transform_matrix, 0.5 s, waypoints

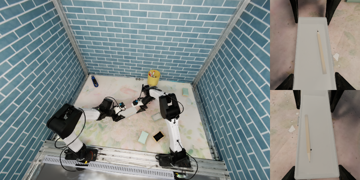R 359 -35 23, -30 67 -68, 86 49 10, 65. L 300 72 30, 31 -67 -68, -88 -47 6, 64. Camera -122 -42 861, 64 2 -77, 5 -100 2
right matrix: -0.403 0.864 -0.301 0.359 0.561 0.493 0.666 -0.035 0.724 0.100 -0.683 0.023; gripper: 0.065
left matrix: 0.358 -0.880 0.312 0.300 -0.577 -0.471 -0.667 0.072 0.734 0.058 -0.677 0.030; gripper: 0.064

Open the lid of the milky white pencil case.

right matrix: -0.388 0.869 -0.306 0.360 0.572 0.487 0.660 -0.035 0.723 0.081 -0.686 0.021; gripper: 0.061
left matrix: 0.672 -0.741 0.019 0.299 -0.417 -0.399 -0.817 0.075 0.613 0.540 -0.577 0.043; gripper: 0.060
